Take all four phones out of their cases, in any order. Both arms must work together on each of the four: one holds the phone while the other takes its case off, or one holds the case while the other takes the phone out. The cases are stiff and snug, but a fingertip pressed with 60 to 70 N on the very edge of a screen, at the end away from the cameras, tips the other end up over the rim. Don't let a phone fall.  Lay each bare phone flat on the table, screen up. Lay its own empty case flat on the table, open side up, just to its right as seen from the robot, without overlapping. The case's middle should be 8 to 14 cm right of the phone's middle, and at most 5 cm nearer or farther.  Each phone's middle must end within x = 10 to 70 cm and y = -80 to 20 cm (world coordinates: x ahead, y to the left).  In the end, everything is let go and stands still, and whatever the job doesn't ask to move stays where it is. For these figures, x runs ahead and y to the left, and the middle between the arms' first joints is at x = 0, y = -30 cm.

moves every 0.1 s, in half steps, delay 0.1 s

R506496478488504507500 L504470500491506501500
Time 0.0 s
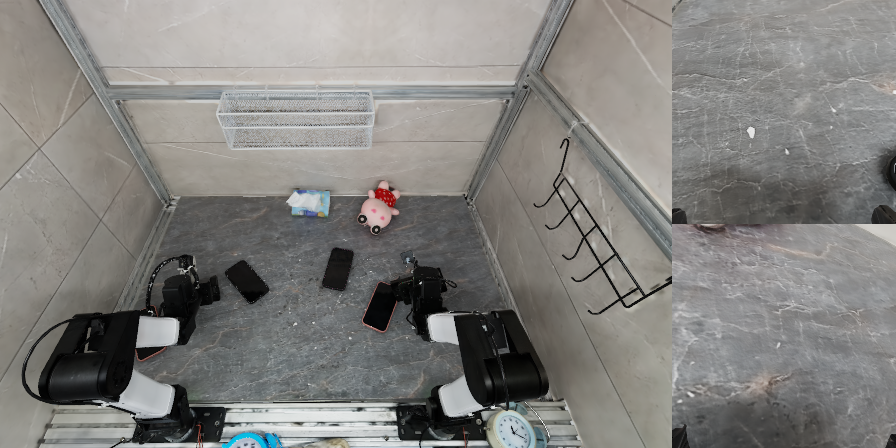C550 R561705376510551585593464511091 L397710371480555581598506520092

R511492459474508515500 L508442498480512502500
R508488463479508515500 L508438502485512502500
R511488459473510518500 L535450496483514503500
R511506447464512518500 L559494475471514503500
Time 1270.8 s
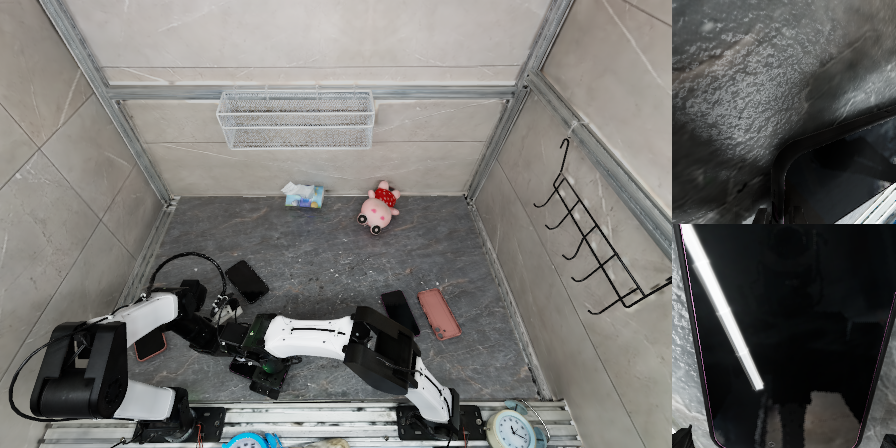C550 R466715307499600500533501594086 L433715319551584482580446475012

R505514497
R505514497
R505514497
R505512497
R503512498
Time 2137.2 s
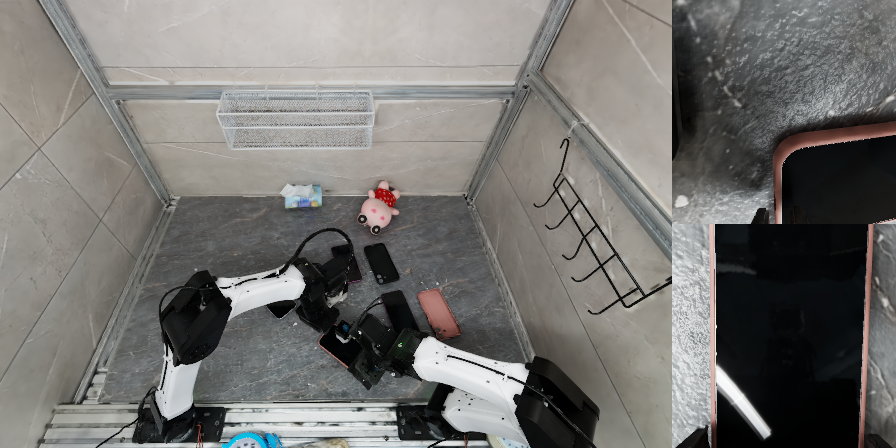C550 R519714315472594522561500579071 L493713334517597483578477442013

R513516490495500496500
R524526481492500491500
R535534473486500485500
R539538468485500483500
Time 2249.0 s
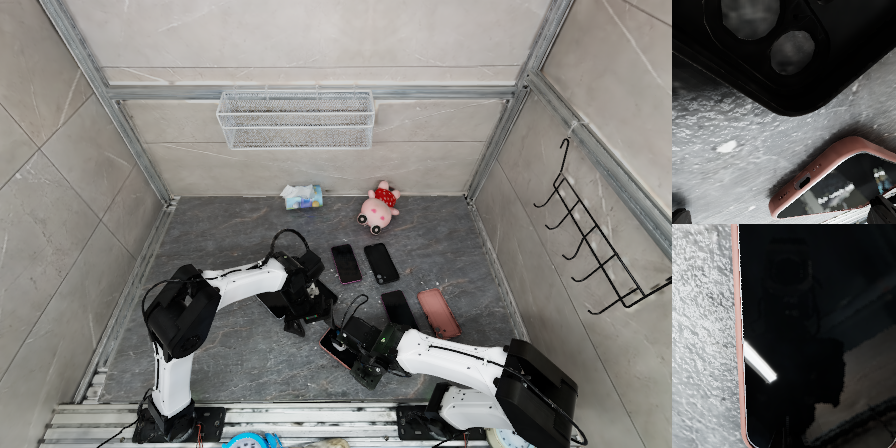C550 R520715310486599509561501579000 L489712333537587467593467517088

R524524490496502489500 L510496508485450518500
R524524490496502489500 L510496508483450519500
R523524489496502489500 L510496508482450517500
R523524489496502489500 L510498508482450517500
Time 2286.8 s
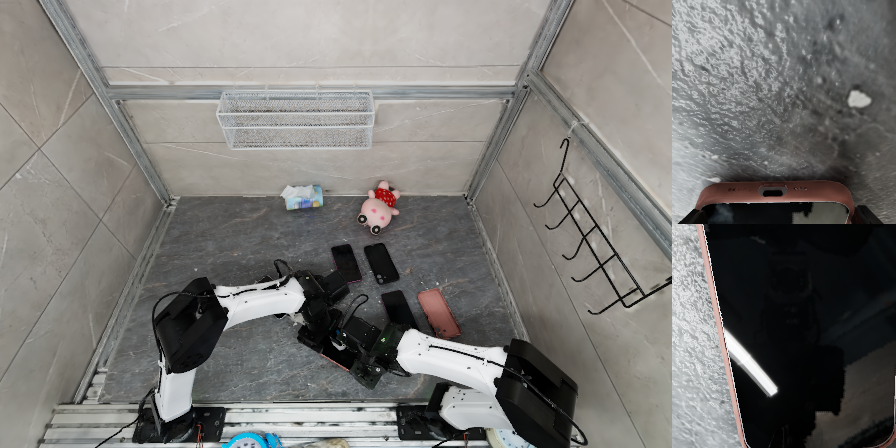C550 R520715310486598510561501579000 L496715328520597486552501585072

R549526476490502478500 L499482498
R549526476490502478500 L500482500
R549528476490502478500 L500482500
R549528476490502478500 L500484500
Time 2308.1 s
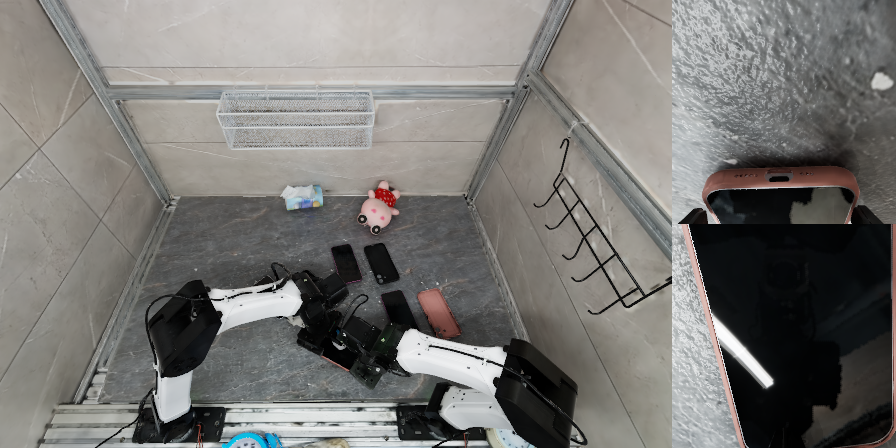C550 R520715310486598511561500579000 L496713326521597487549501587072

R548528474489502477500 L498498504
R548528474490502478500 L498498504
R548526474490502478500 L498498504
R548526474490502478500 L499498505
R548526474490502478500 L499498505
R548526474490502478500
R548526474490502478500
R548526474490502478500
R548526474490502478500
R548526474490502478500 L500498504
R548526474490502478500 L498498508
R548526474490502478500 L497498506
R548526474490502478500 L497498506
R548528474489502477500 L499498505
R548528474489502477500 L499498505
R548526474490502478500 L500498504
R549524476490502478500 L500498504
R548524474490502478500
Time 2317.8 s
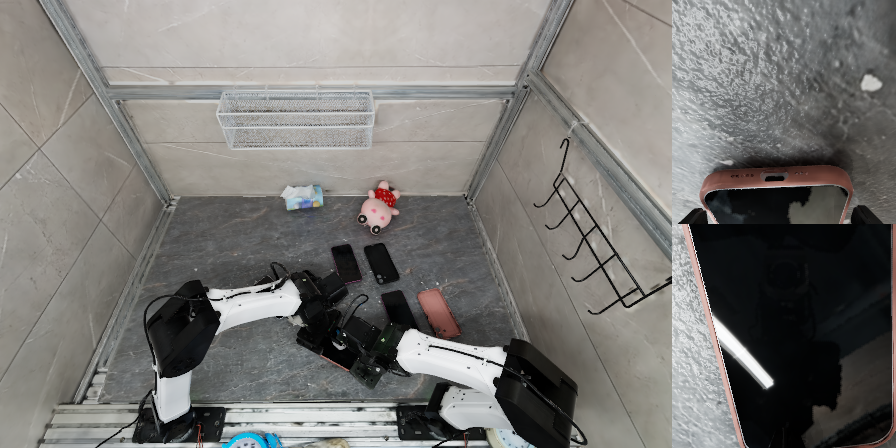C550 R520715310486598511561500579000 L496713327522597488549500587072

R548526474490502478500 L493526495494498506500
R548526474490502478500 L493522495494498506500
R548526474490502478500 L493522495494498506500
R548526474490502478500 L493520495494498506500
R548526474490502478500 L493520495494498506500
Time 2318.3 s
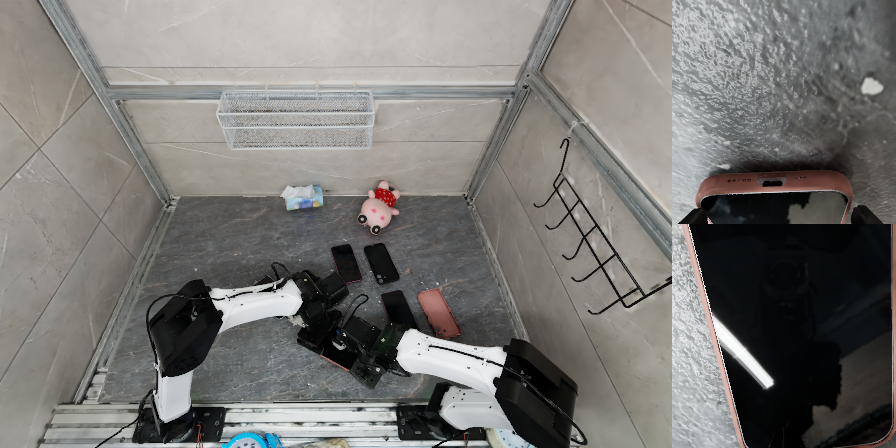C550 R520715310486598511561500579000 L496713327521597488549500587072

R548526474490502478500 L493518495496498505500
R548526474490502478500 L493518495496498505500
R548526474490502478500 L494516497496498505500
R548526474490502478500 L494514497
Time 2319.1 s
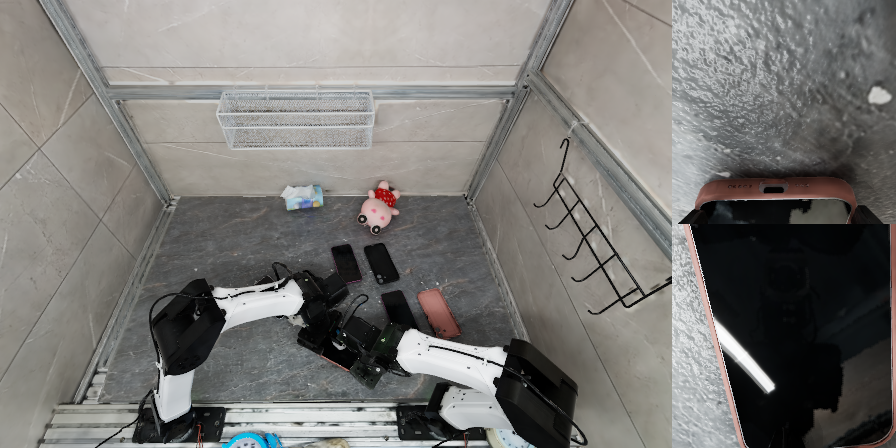C550 R520715310486598511561500579000 L496714327520597487549502587072

R548526474490502478500 L495510496
R548528474490502478500 L495508496
R548528474490502478500 L496502498500500500500
R548526474490502478500 L496496498
R548526474490502478500 L499492498502500499500
R548526474490502478500 L499488498
R548528474489502477500 L499488498
R548528474490502478500 L499488498
R548526474490502478500 L499488498
R548526474490502478500 L499488498
R548526474490502478500 L499488498
R548526474490502478500 L499490498
R548526474490502478500 L499490498
R548526474490502478500 L500490500
R548526474490502478500 L500492500
R548526474490502478500 L500492500
R548528474490502478500 L500494500
R548528474490502478500 L501494502
R548526474490502478500 L503496501
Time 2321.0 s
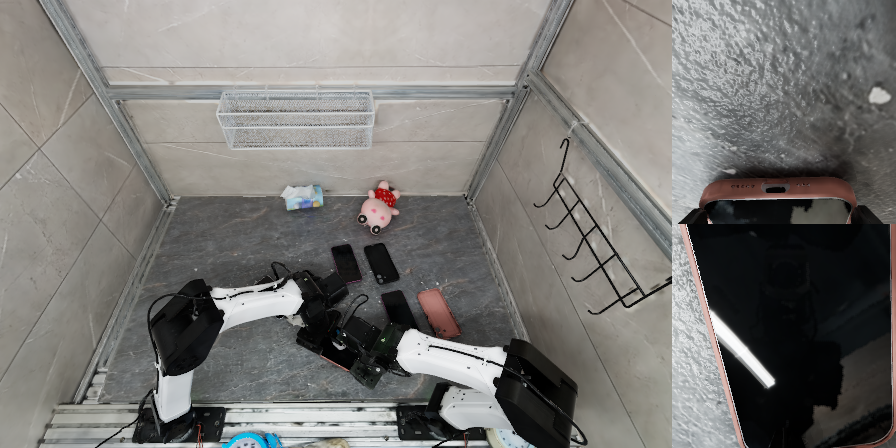C550 R520715310486598511561500579000 L495713327520597487549502587072

R548526474490502478500 L505498501
R548526474488502479500 L505500501
R548528474489502477500 L505500504
R548528474490502478500 L504500502
R548526474488502479500 L504500502
R548526474490502478500 L505500501
R547526473488502479500 L504500502
R547526473488502479500
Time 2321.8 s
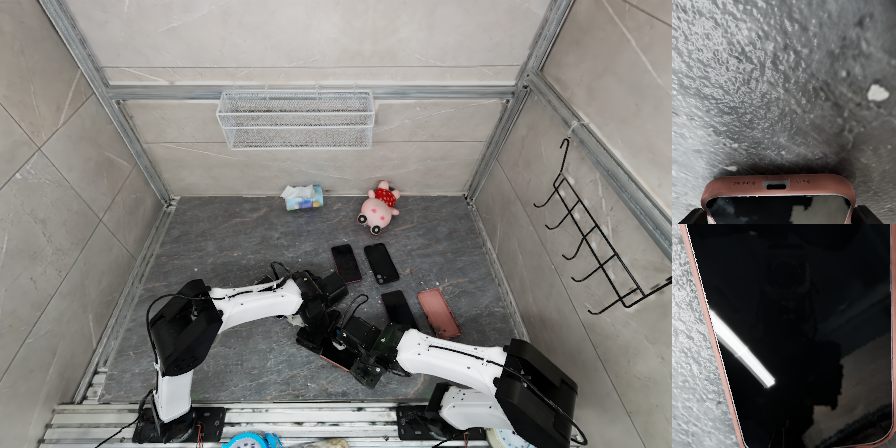C550 R520715310486598511561500579000 L495713327520597487549502587072

R548526474490502478500 L503500501501500497515
R547526473490502478500 L502500499501500497515
R547526473488502479500 L499500498499500498508
R548526474488502479500 L498502497
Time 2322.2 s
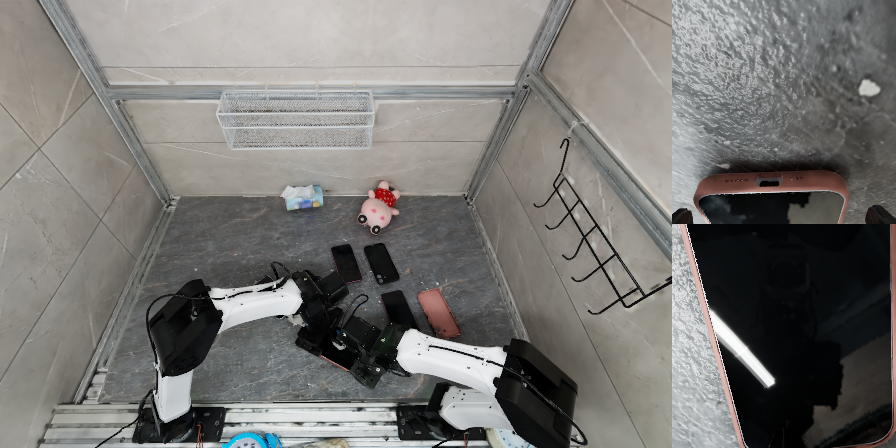C550 R520715310486598511561500579000 L496713327521597488549500587086

R548526474490502478500 L498502497
R547526473490502478500 L498504497
R548526474488502479500 L498502497
R548528474489502477500 L498502497
R548528474489502477500
R547526473488502479500
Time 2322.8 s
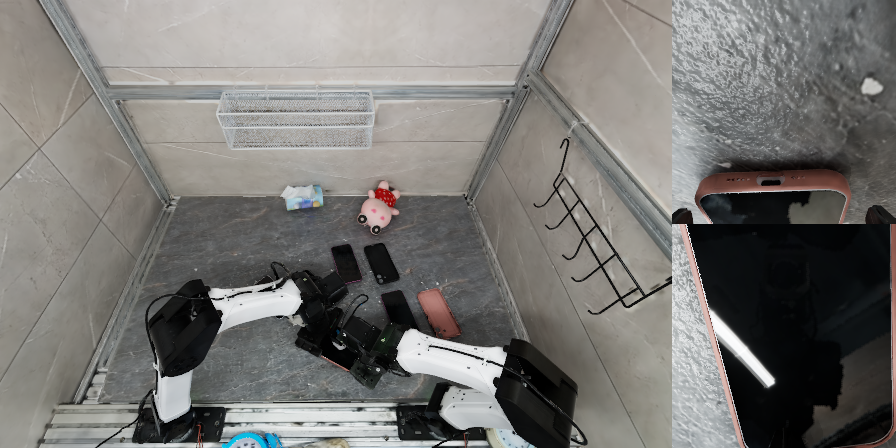C550 R520715310486598511561500579000 L496713327521597487549501587086

R548524474490502478500
R548526474490502478500
R548526474490502478500
R548526474490502478500
R548526474490502478500 L499502498
R548526474490502478500 L501502495501502502500
R548526474490502478500 L501500495
R548526474488502479500 L501500497
R548526474490502478500
R547526473488500479500
R547526473488502479500
R547528473487502478500
R548528474489502477500
R547526473490502478500
R547526473488502479500 L499504498
R548526474490502478500 L499508498499500503500
R548526474490502478500 L497510499
R547526473490502478500 L497512499
R548526474490502478500 L496514498
R548526474490502478500 L496514498
R548526474490502478500 L497514499
R548526474490502478500 L500510500
R548526474490502478500 L501510502
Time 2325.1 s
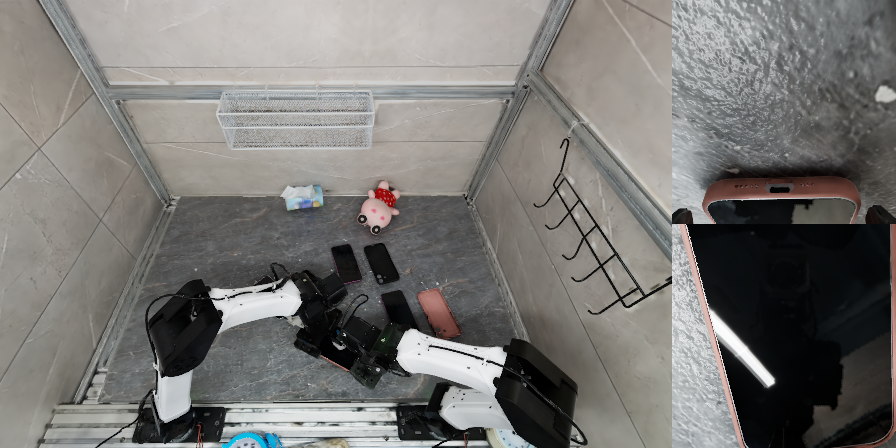C550 R520715310486598511561500579000 L495714326521597487549502587086

R548526474490502478500 L501510502
R548526474490502478500 L503510501
R548526474490502478500 L500510500
R548526474490502478500 L499508498
R548526474490502478500 L499508498
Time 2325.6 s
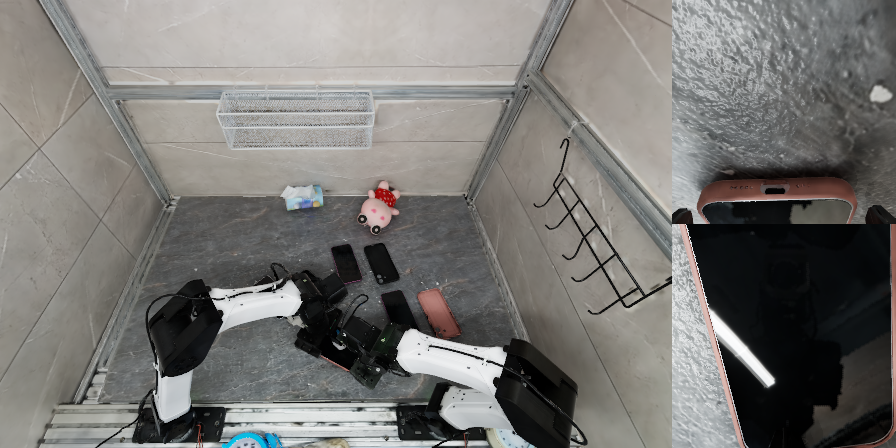C550 R520715310486598511561500579000 L495714327521597487549501587086

R548528474488502479500 L499504498
R548528474489502477500
R548528474489502477500
R548526474490502478500
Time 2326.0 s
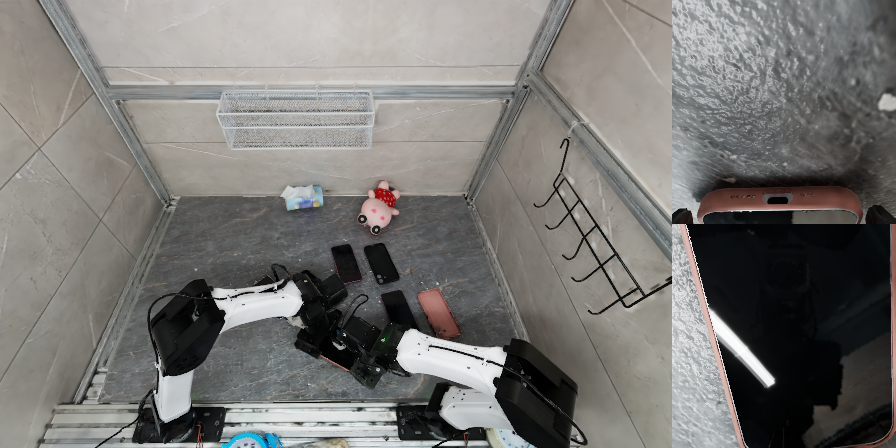C550 R520715310486598511561500579000 L495715327520597487549502587086

R548526474490502478500
R548526474490502478500 L500500500498500501495
R548526474490502478500 L500500500498500501495
R548526474490502478500 L500500500498500501495
R548526474490502478500 L500498500498500501495
R548526474490502478500 L501496502500500500495
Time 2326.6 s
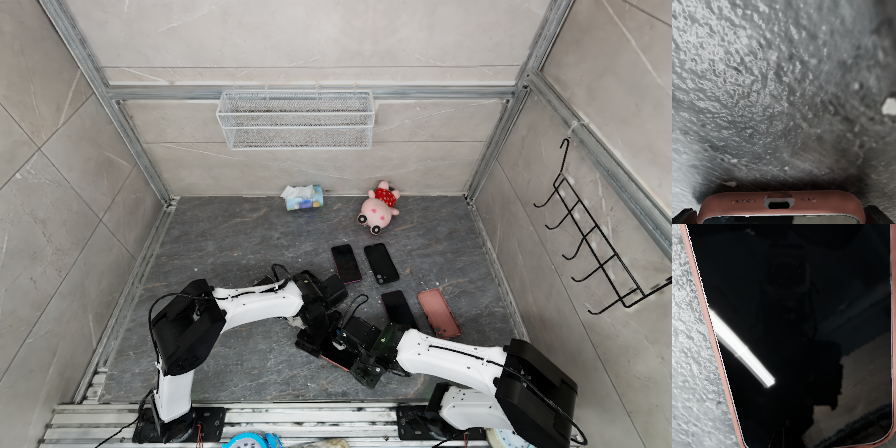C550 R520715310486598511561500579000 L495716326520597487549502587079

R548526474490502478500 L503496501500500500495
R548526474490502478500 L503496501500500500495
R548526474490502478500 L503496501500500500495
R548526474490502478500 L502496499
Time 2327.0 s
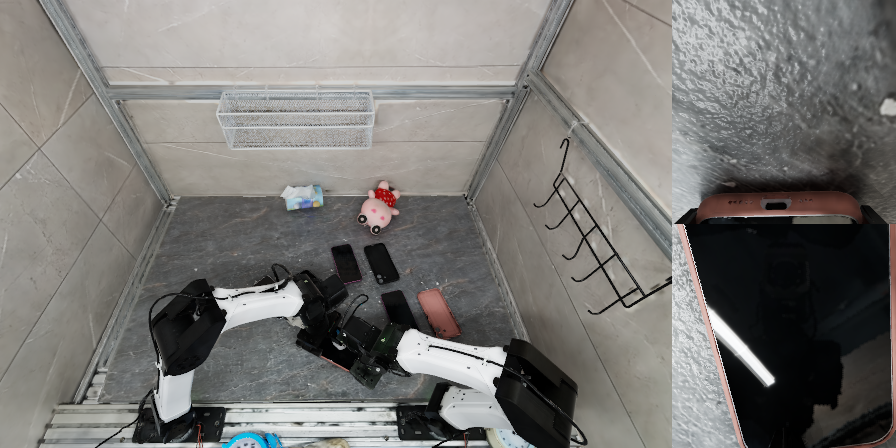C550 R520715310486598511561500579000 L495715327519597487549502587075

R548526474490502478500 L502496499
R548526474488502479500 L502496499500500500509
R548526474490502478500
R548526474488502479500
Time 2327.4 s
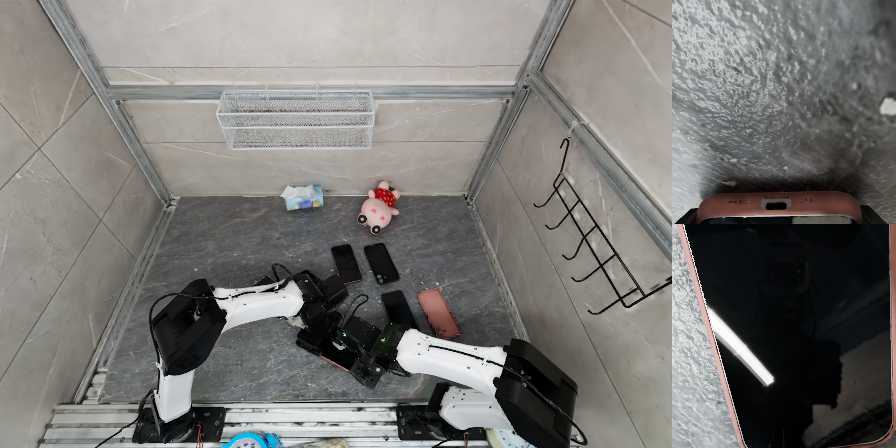C550 R520715310486598511561500579000 L495715327519597487549502587075

R547526473488502479500
R548526474488502479500
R547526473488502479500
R547528473488502479500
R547528473487502478500
R547528473487502478500
R547526473488502479500
R547526473488502479500 L503498501499500498514
R547524473488502479500 L501498502499500498512
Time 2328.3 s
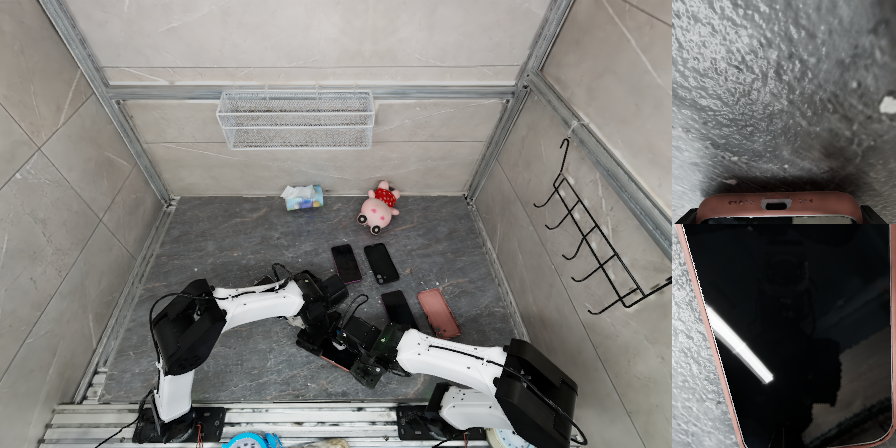C550 R520715310486598511561500579000 L495715327519597487549503587078

R547526473488502479500 L501500502499500498506
R547526473488502479500
R547526473490502478500
R547526473488502479500
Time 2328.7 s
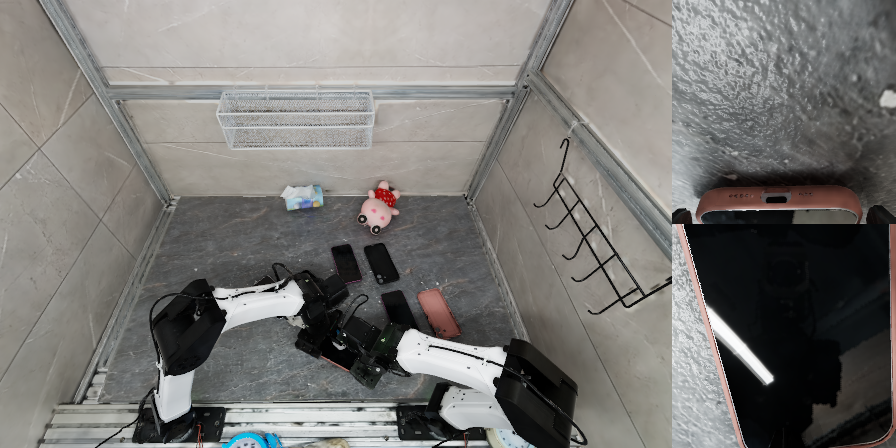C550 R520715310486598511561500579000 L495715326520597486549503587087

R548526474488502479500
R548526474490502478500
R547526473488502479500
R547526473488502479500
R547526473488502479500
R547526473488502479500
R547526473488502479500
R547528473488502479500
R547528473487502478500 L502494499502500499500
R547526473488502479500 L503486501502500496500
R547526473488502479500 L503480501504500495500
R547526473488502479500 L505474504506500494500
R547526473488502479500 L504474502506500494500
R547526473488502479500 L502474503506500494500
R547526473488502479500 L502478503504500495500
R547526473488502479500 L499480503
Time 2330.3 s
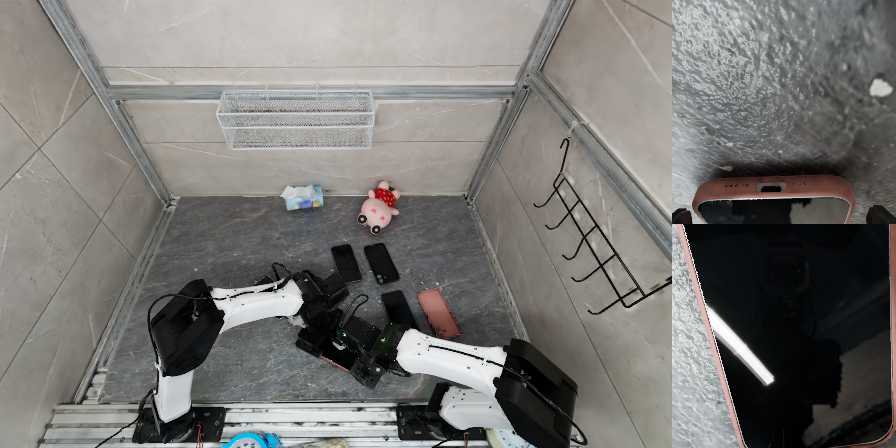C550 R520715310486598511561500579000 L496714327521597487549501587087

R547526473488502479500 L499482503
R547526473488502479500 L501482502
R547528473488502479500 L501484502
R547526473488502479500 L498490501
R547526473488502479500 L498496501
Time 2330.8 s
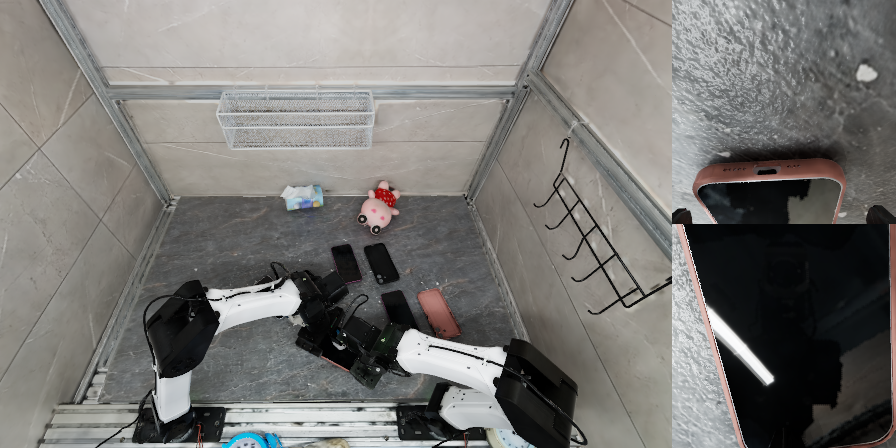C550 R520715310486598511561500579000 L496711327523597488549499587087

R547526473488502479500
R547528473488502479500
R547528473487502478500
R547526473488502479500 L497502499500500500485
R547526473488502479500 L498502501500500500485
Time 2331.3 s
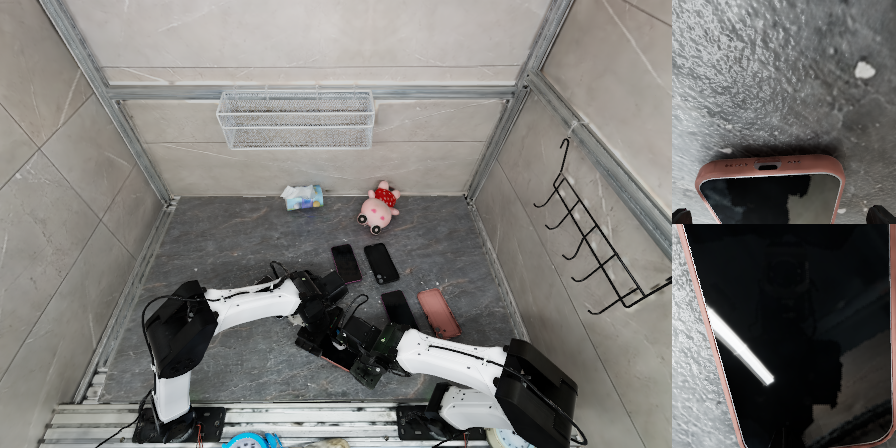C550 R520715310486598511561500579000 L496711327523597488549499587080

R547526473490502478500 L498502501500500500492
R547526473488502479500
R548526474488502479500
R548526474490502478500
R547526473488502479500
R547526473488502479500
R548526474488502479500
R547526473488502479500
R547526473488502479500
R547526473488502479500
R547528473487502478500
R547528473487502478500
R547526473488502479500 L502500496
R547526473490502478500 L503500494
R547526473488502479500 L504500495
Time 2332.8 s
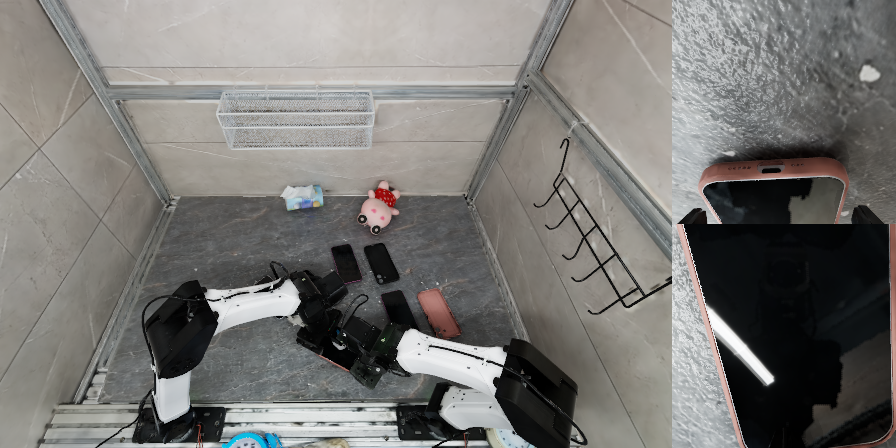C550 R520715310486598511561500579000 L496712327522597488549500587073

R547526473488502479500 L503498498
R548526474490502478500 L503498498
R547526473488502479500 L503498498
R547526473488502479500 L503498498
R548526474488502479500 L503498498
R547526473488502479500
R547526473488502479500
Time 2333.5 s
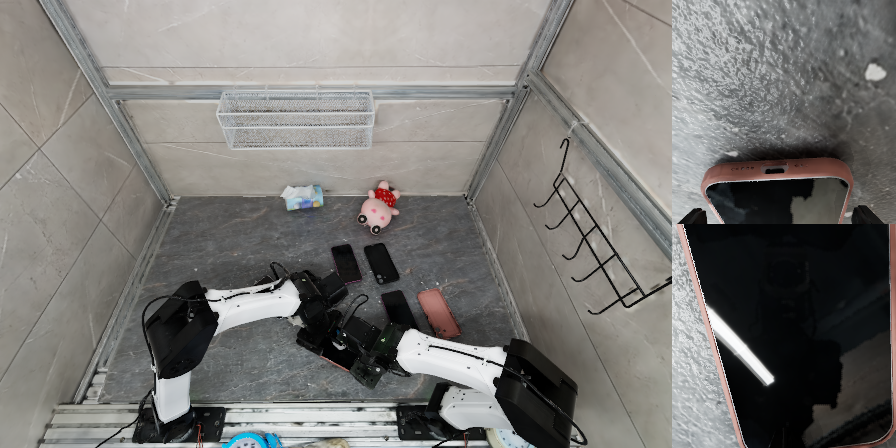C550 R520715310486598511561500579000 L496712326522597488549500587073

R547526473490502478500
R547526473490502478500
R548526474488502479500 L498506501499500503500
R548526474490502478500 L497512499
R548526474488502479500 L497514499498502504500
R547526473488502479500 L496520498497502506500
R548528474488502479500 L494526497495502507500
R547528473487502478500 L494526497495502507500
R547528473488502479500 L494530497495502507500
R547526473488502479500 L494534497495502507500
R547524473488502479500 L494534497495502507500
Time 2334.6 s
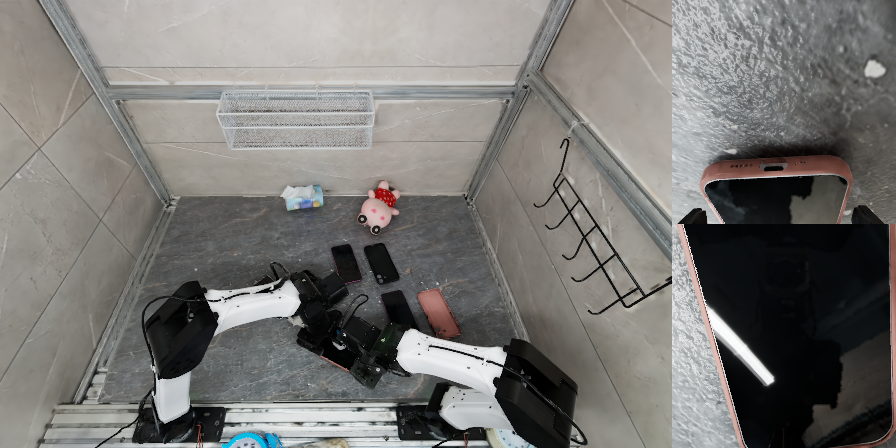C550 R520715310486598511561500579000 L496712326522597488549500587073

R547526473488502479500 L494532497495502507500
R547526473488502479500 L493530495495502507500
R547526473488502479500 L493528495495502507500
R547526473488502479500 L494528497495502507500
R547526473488502479500 L494528497495502507500
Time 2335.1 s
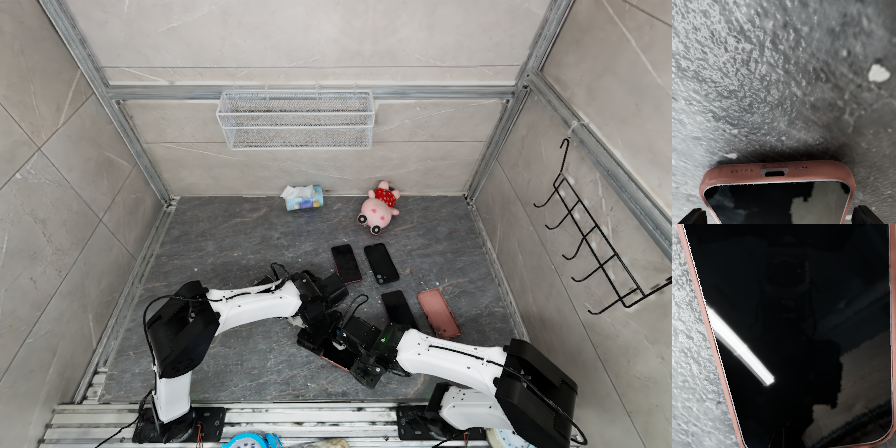C550 R520715310486598511561500579000 L496713326521597487549501587073

R547526473488502479500 L494524497495500507500
R547528473488502479500 L497512499
R547528473488502479500 L497510499
R547528473487502478500 L497510499
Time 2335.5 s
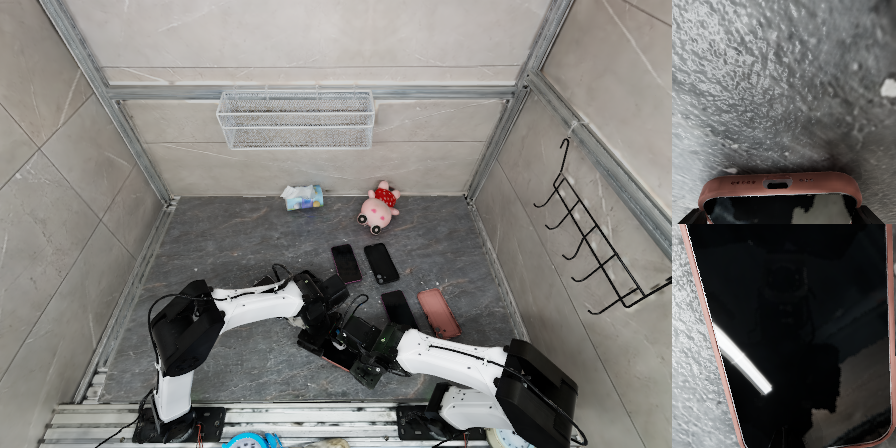C550 R520715310486598511561500579000 L496714326520597486549502587073

R553530471489502477500 L497510499
R556534469488502475500 L497510499
R558534468487502473500 L497510499
R561538466486502471500 L497510499
R567542463485502470500 L497510499
R568544462485502470500 L497510499
R568542462485502470500 L497510499
R565540464485502470500 L497510499
R565540464486502471500 L497510499
R565540464486502471500 L497510499
R565540464486502471500 L497510499
R563540465486502471500 L497510499
R565540464486502471500 L497510499
R563540465486502471500 L497510499
R568542462485502470500 L497510499
R574546459483502466500 L496510498
R575546458483502466500 L497510499
R579550456482502464500 L497510499
R584552453481502463500 L497510499
R586552452481502463500 L496510498
R584552453481502463500 L497510499
R584552453481502463500 L497510499
R584552453481502463500 L496510498
R584552453481502463500 L496512498
R584552453481502463500 L496510498
R586552452481502463500 L496510498
R584552453481502463500 L497510499
R586552452481502463500 L497510499
R586554452481502463500 L497510499
R586554452481502463500 L496510498
R586556452481502463500 L496512498
R586556452480502461500 L496510498
R586556452480502461500 L496510498
R587556451480502461500 L496512498
R586556452480502461500 L496510498
R586556452480502461500 L496510498
R586556452480502461500 L497510499
R586556452480502461500 L496512498
R586556452480502461500 L497510499
R586556452480502461500 L496510498
R579550456482496464500 L496510498
R571546463485490467500 L496512498
R564540467487484470500 L497510499
R556536472489478474500 L496510498
R549530476492476475500 L497510499
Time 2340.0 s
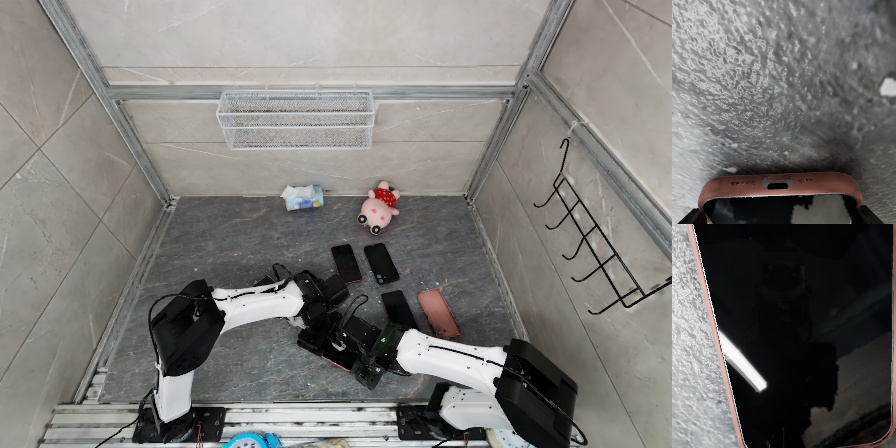C550 R520715310486598511557499582000 L496714326520597486549502587073

R542524480494476478500 L496512498
R543528479494484478500 L496510498
R546528480491490477500 L496510498
R548530479491494477500 L497510499
